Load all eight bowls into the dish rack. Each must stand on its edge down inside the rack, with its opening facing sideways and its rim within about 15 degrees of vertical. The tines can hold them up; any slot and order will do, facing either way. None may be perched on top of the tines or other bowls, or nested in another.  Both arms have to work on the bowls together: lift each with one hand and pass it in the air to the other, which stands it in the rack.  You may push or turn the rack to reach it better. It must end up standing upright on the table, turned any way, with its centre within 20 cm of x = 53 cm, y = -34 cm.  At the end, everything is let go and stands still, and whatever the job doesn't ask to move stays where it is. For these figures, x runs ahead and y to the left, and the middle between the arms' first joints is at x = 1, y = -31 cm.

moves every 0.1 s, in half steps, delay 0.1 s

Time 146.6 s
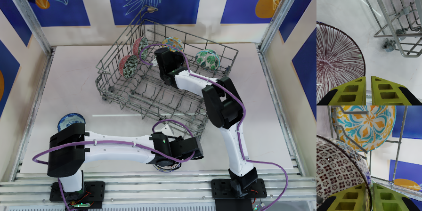C559 R524699436535536587514407533005 L520711327527584546576452543004

R499492503 L495550507
R498494501 L494548505
R499494503 L494544505
R498494501 L491542505
R498494501 L494538505
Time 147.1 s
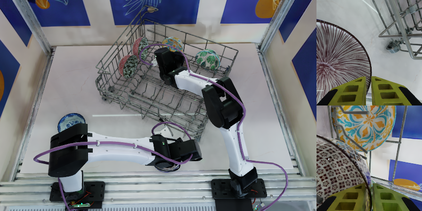C559 R524699436535536587514407533005 L519714327528584546576451543004

R499494503 L493536504
R499494503 L488512504
R498494501 L482488500503498505500
R498494501 L452466489492504511509
R499494503 L424442478481512516509
R498494501 L418442475473518518511
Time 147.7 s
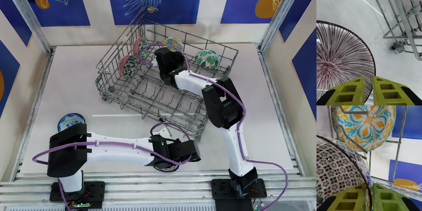C559 R524699436535536587514407533005 L516713326526585545578454543009

R498494501 L421462473468522521506
R499494503 L426494473463524525508
R499494503 L425512467461526529506
R498494501 L431508466462528526508
R498496501 L443498466465526520506
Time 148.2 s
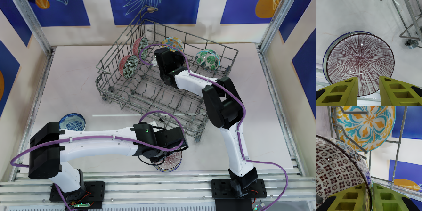C559 R524699436535536587514407533005 L503706323520594528585470542023

R498496501 L453492470471522513500
R498496501 L465494475478518509500
R498496501 L469496478479516508505
L473496482481514507505
L474494484483512506500
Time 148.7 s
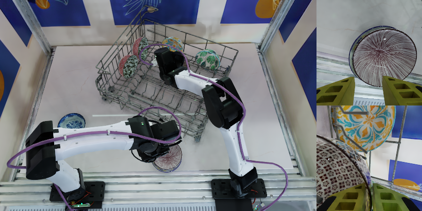C559 R524699436535536587514407533005 L497706320514598514591482538031

R501496502 L474494484483512506500
L474494484483512506500
L472494485483510506500
L478494487486508503500
L483494488487508502500
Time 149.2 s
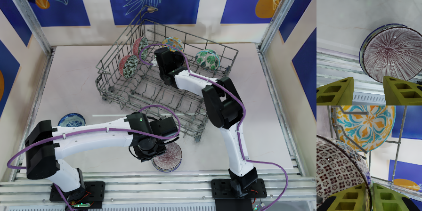C559 R524699436535536587514407533005 L493705319510599508593488535032

L488494490491506500500
L491496491491504500500
L491496491493504499500
L492496493493504499500
L493496495496504500500
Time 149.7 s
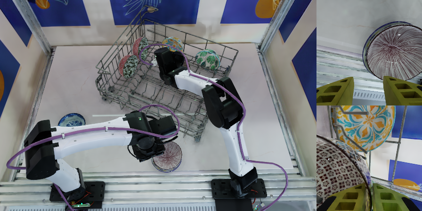C559 R524699436535536587514407533005 L492705318510599505594489533032

L495500496
L497502495
hold
hold
hold
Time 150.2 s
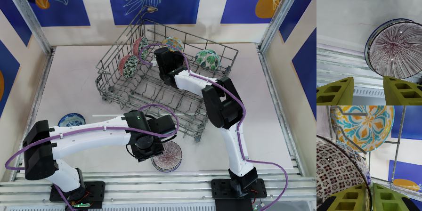C559 R524698436534536587514407533005 L492705317510599503594489532032

hold
L523506511511492495491
L548510518521486489491
L571512529532480484484
L589516538539476480489
L596522548544472480488
L600524555545468477494
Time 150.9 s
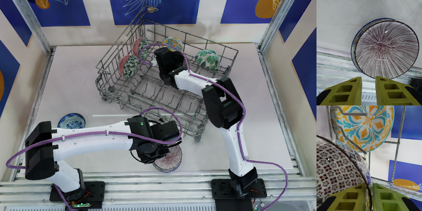C559 R524698436534536587514407533005 L498705318515598513592481535011

L602518556548468476500
L606512558548468471500
L608508557550468470500
L601506554546468472500
L582502546539474476500
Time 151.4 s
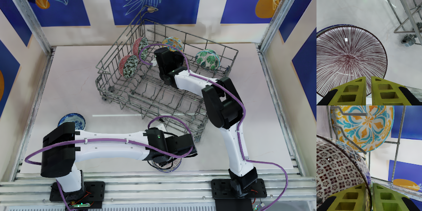C559 R524698436534536587514407533005 L513710324520591537584465540003

L559508537528480481500
L539518532521484485500
L531526525514488488500
L525534519512490492500
L514540515511492495500
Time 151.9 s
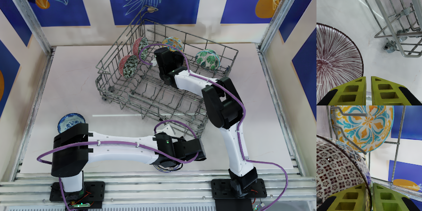C559 R524698436534536587514407533005 L520710327524584548578454542003

L506544512510492497500
L504542512511494499500
L503538510510494497500
L503538510508494498500
L500538509509494500500
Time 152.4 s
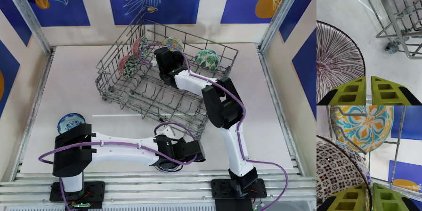C559 R524698436534536587514407533005 L520714328525584548577453542003

L502534508508494498500
L502532508508494498500
L502528508508494498500
L505524509508494498500
L506522508508494498500
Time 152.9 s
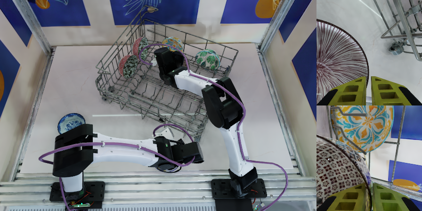C559 R524698436534536587514407533005 L519716327525584548577453542003

L505522509508494498500
L505522509509494500500
L504520507507494501500
L505516504506496499500
L499510503
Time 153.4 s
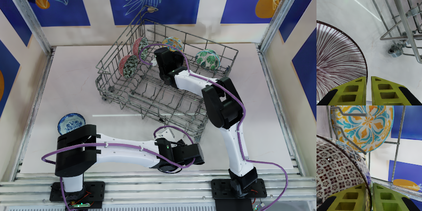C559 R524698436534536587514407533005 L520717328525582552576450542003

L497508499
L496506497
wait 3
L495502496
L493502495
L490504494
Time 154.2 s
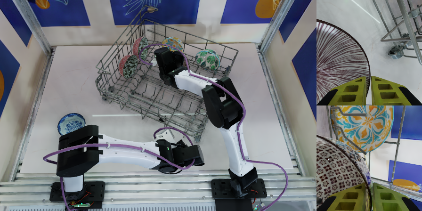C559 R524698436534536587514407533005 L520718329525581553575449542003

L486504494
L482504491
L480500492
L482496491
L485492492
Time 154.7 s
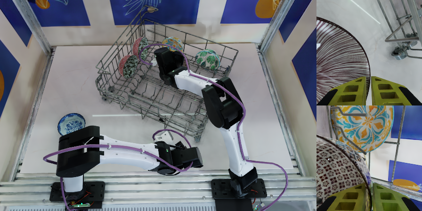C559 R524698436534536587514407533005 L519721328524581554576450542004

L489488492
L492484493
L495482494
L497480495
L497480495
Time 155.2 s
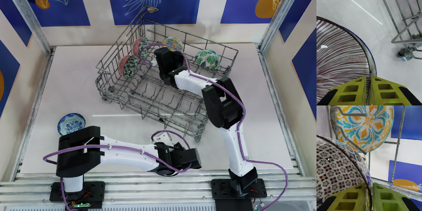C559 R524698436534536587514407533005 L517722328523581554576451542004

L497480495
L499480494
L500482496
L501488497
L499496498
hold
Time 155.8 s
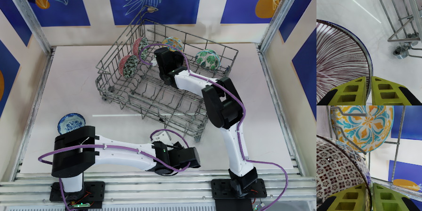C559 R524698436534536587514407533005 L517719327525581553575450542004

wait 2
L500488500
L498478501
L491456496500500500506
L488432495499500498506
L472416489488506504510
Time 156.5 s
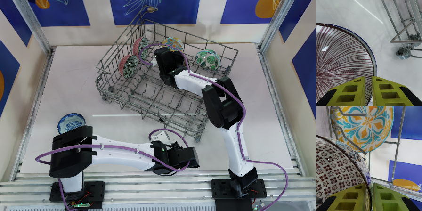C559 R524698436534536587514407533005 L515718327523582552577452542006

L456414484475514513507
L447442484468518521507
L445472485466522526500
L446498482464524532506
L451502478464526530505
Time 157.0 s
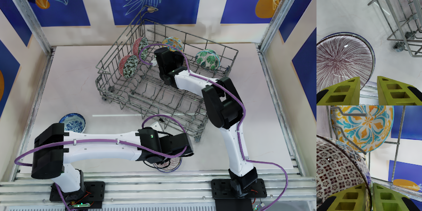C559 R524698436534536587514407533005 L508705324521590538582462544018

L456496480463526525506
L456494480463524524500
L469496484473520518500
L474496484475518517505
L477498485477518516505
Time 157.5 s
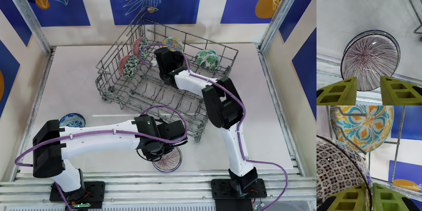C559 R524698436534536587514407533005 L500704321511598518590482540026

L475500490477516516500
L482504496482514514500
L484508495482512514500
L486508494482512514500
L487508496480512514500
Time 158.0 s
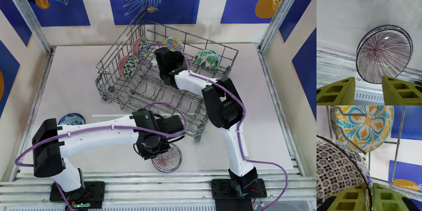C559 R524698436534536587514407533005 L495702319506599508593491535029

L484508495480512514500
L487508496482510514500
L489508496486508512500
L495510498490506507500
L498510501492504506500
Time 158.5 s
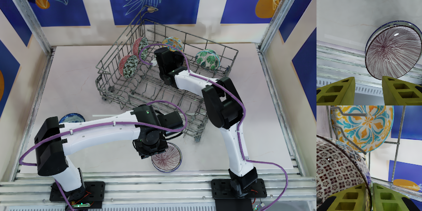C559 R524698436534536587514407533005 L493702318502600501595498531029

L501510502494504505500
L500510504494504505500
L500510504494502505500
L502508504496502505500
L503504501
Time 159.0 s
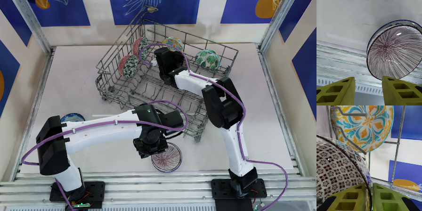C559 R524698436534536587514407533005 L492703318500600498595501530029

hold
hold
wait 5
L499530498510500502500
L499560494517500503500
L499570494520498503500
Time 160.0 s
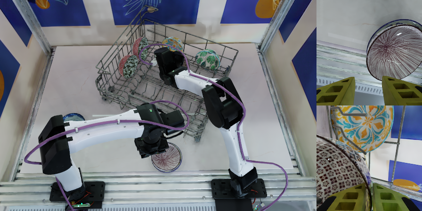C559 R524698436534536587514407533005 L492704318498600497596502529029

L505566502518498500500
L514554515517496494500
L514546518514494493500
L510542515511496495500
L509530513511496495500
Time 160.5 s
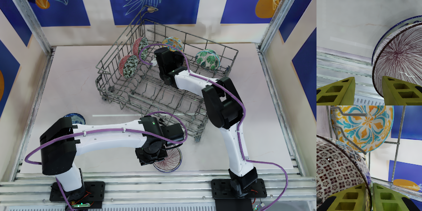C559 R524698436534536587514407533005 L491714316496600501596504528029

L506524512510496497500
L504518512510496497496
L501516511509496500500
L500514509509496500500
L498514510509496500500
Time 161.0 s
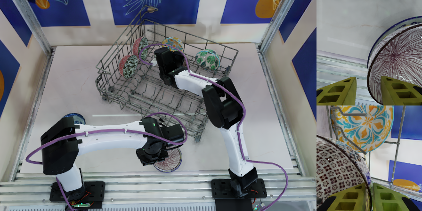C559 R524698436534536587514407533005 L492716317498600502596502528026

L499512507506498499500
L501508506
L504502503504500498494
L503500501502500499494
hold
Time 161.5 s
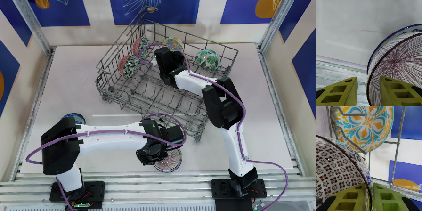C559 R524698436534536587514407533005 L492718318498600505595500530022

hold
hold
hold
L499500498500500500481
L499500498500500500481
L499500498500500500494
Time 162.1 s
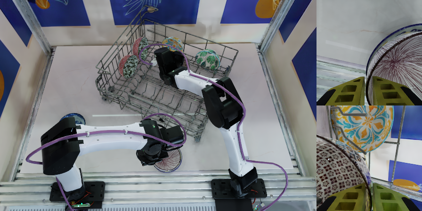C559 R524698436534536587514407533005 L492718318498600506595500530006

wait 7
L497490499
L497482499
L497464499
L497446499
L497424499
L501404502
L504416503
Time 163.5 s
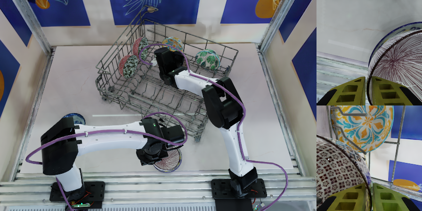C559 R524698436534536587514407533005 L492714317496600505596502530005

L500438500
L493458499
L496460500
L504462503502500495497
L506462504503500492497
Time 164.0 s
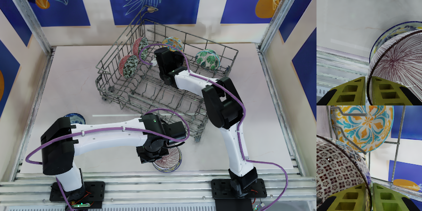C559 R524698436534536587514407533005 L492710317494600504595504530005

L506464504503500492497
L504474503502500495497
L501488502
hold
L500504500
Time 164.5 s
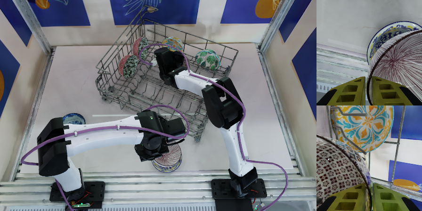C559 R524698436534536587514407533005 L492705318498600505596501530005

L501504502
L503504501
L501504502
L503504501
L503504501
L503504501
L503504501
L503504501
R500500500500500500514 L500474504503500496497
R500500500500500500514 L498444510506500495497
R500500500499500498511 L496418513509500491497
R498502496 L486406521516500487497
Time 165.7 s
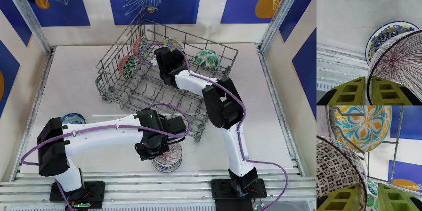C559 R524697436534535587515406532018 L494701318499600506596499530005

R495506491 L472402528520498486497
R495504489 L464402534523498484497
R483490466 L465404545528498481497
R472478445 L468410552533498481497
R468474438 L474424547531498482497
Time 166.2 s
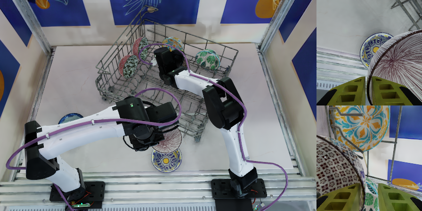C559 R523696434534535587514407533018 L491684323510598518594485531005

R476450449494496505506 L481434550531498482497
R493434463489494510506 L486440552531498482497
R503424471483490511500 L489438557533496481497
R499452480482490509500 L498446548528498481497
R496466479474486511505 L505444554532496479497
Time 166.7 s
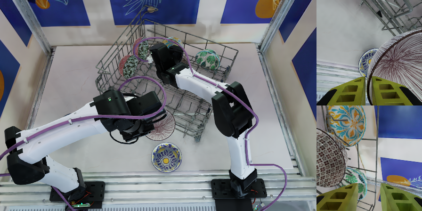C559 R519680425529536589518407532023 L485675330515594531592475530005

R501480475468482512505 L510442560535496476497
R503474471464478514500 L511436571539494471497
R503480474471482513500 L513442561536494473497
R499472467472482516505 L512446563537494475497
R493474459470480520505 L514452567538494478497
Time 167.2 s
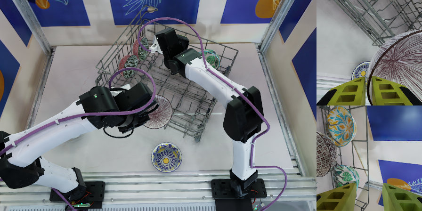C559 R521666422519545587525412540029 L484668337520588544589465529005

R489472452468478521500 L512454577540492477497
R493482459471482517500 L514458567537492479497
R489480452473482518500 L513456570538490478497
R484484446472480521500 L514454576540490477497
R479478437472478523500 L512452586544488476497
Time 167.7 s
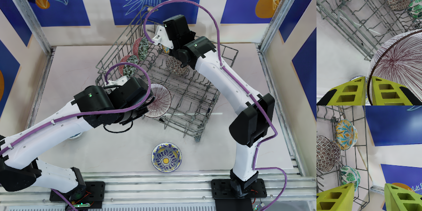C559 R520654415505553585531419549032 L483665346522580556586457527005

R480486447474482520500 L513452574538490478497
R472482445477482521506 L512450577541488479497
R462486439478482523506 L510450582543488478497
R454486431477478525500 L507454593547484478497
R458494443480482522500 L508454577541488479497
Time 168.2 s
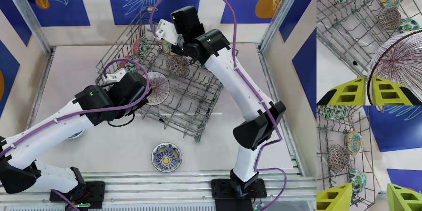C559 R518644406491557581538427556038 L482665357521571567583451526005

R442492444481480525500 L508450581545486477497
R430494446484480526500 L504450588547486478497
R420496444485478528500 L498454593548482480497
R431500452485482523500 L501452580544484480497
R436508467488484520500 L501452573542486481497
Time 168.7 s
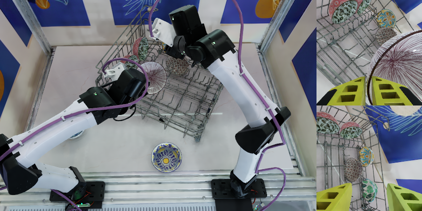C559 R510637396474557578544435562038 L480666369516560578580446525005

R440516479489488519500 L503460568538488483497
R439522486490488516500 L500468565535488485497
R439524491492488515500 L499470559533488485497
R444526495493488513500 L503470555531490486497
R447528498492488511500 L504472547529490487497
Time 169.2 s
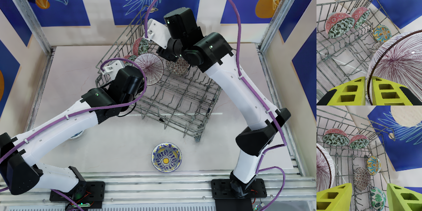C559 R503636392466555576547440564038 L478666377513551585578441523005

R450526499494488510500 L503472546527492486497
R452524498494490510500 L502472544525492487497
R452526498493490508500 L499472543525492487497
R453526497493490508500 L502472539525492487497
R459526498494490505500 L503472532523494488497
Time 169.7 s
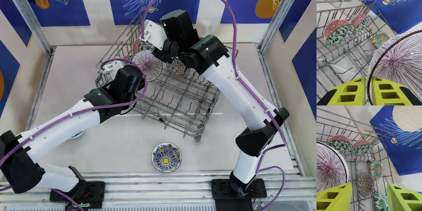C559 R499636392463553576549442565038 L477666381511546588577440522005

R462528501493490504500 L506470529521494489497
R466528499493490504500 L506470524520494487497
R468528498493490504500 L506470524519494488497
R468530498492490502500 L505472522519496488497
R470526499492490502500 L506472521519496488497
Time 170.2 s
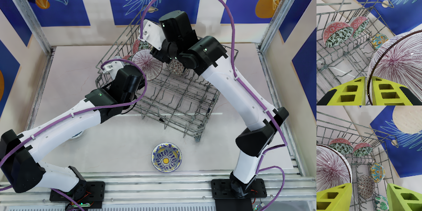C559 R498637392461553576549442565038 L477666382510545589577439522005

R475522499494492501500 L506472521517496489497
R481522503496496500500 L507470519516498487497
R485522505 L508468516514498488497
R490522507 L507472510512500489497
R495518507 L507478505509500491497
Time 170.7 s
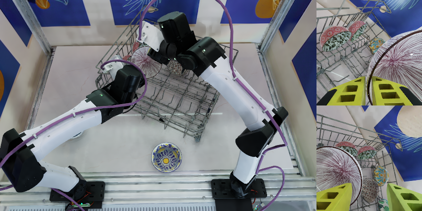C559 R495637391458553574548444568038 L477665384509540591575437520005

R495518507 L506486504506500495497
R498512505 L503492501
R501506502
hold
L501502497
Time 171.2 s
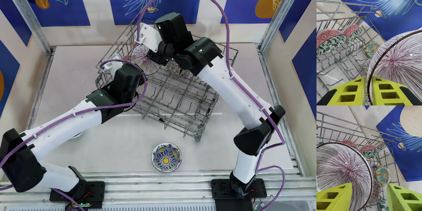C559 R494640392458554573547445569038 L478663385510536593573434518005

L501502497
L501502497
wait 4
R502496499
hold
R498506510
R496512518
R494518523
R495520525500498500500
R495522525
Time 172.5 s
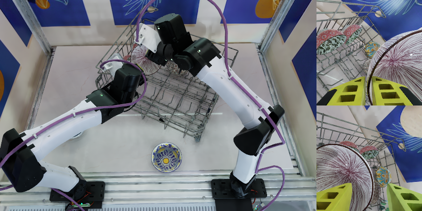C559 R493641392458554573547445568038 L478663385510536593573434518005

R495522525
R495520525
R494520523
R495522521
R497518515499496498494
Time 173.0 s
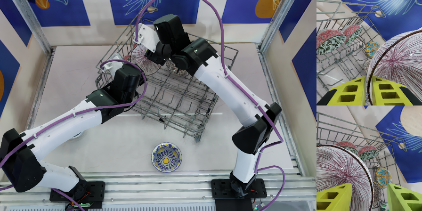C559 R492643395458553573548445568038 L478663385510536593573434518005

R497514513499496498494
R498510510
R498508510
R498510510
R500510509
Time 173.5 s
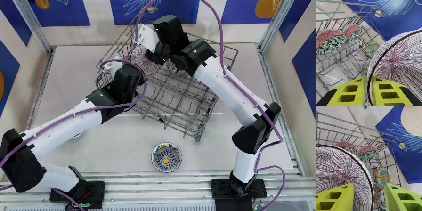C559 R492644396458553573549445568033 L477663385510537593573434518005

R500508509498496496494
R500504504499498498494
hold
R499494498
R501492497
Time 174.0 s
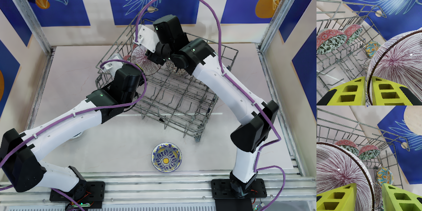C559 R492646397458555572547445569027 L477663385510537592573434518005

R501492497
R501492497503500501493
R501492497503500501493
R501492497
R501492497
R501492497
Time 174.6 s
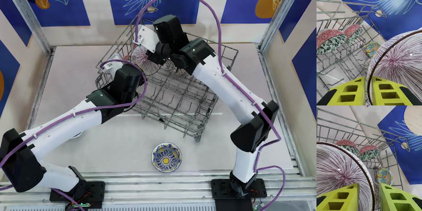C559 R492646397458555572547445569021 L477663385510537592573434518005

R501492497
R501494497501500502480
R501494497501500502480
R501496497500500500494
R501494497499502503495
R501494497499502503495
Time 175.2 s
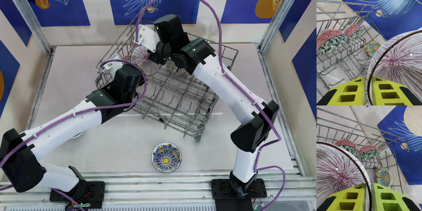C559 R492646398458555572546444569006 L477663385510537592574435518005

R501494497499502503495
R501494497
R501494497
R501494497
R501494497
R501494497
R501494497
R501494497
R502494499
R500496500
R500496500
R500496500
R500496500
R500496500
R500496500 L500500500499500498521
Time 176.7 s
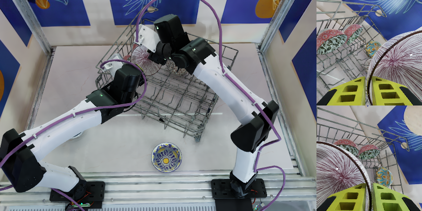C559 R492646397458555572546445569006 L477663385510537592574435518005

R500496500 L500498500499500498521
R496494502 L504500498500502500515
R500494504505496497496 L504504498
R501494506506496495496 L503508496496504506500
R501494506506496495496 L503508496496504506500
